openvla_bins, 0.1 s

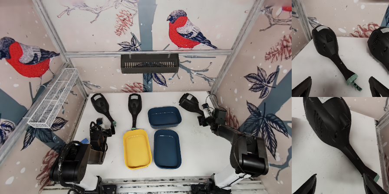R 415 138 948, -3 -16 99, 95 -30 -2, 73. L -275 179 886, -10 -58 81, 99 -7 7, 91. Camera 896, 0 -67 -74

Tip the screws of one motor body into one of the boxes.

130 122 133 122 117 120 203 128 128 128 128 128 128 255
